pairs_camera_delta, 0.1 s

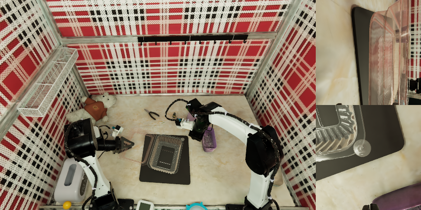R 188 170 890, -9 61 78, 44 -68 59, 3. L -152 226 940, 92 11 39, 38 -53 -76, 47. Camera 899, -3 -66 -75

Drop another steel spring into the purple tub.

R: position x=+29 y=-13 z=+13 rotation rx=+1.1 ry=+0.7 rz=+3.0 grip=-2 | L: position x=+0 y=+0 z=+0 rotation rx=-0.1 ry=+0.1 rz=-0.1 grip=+1
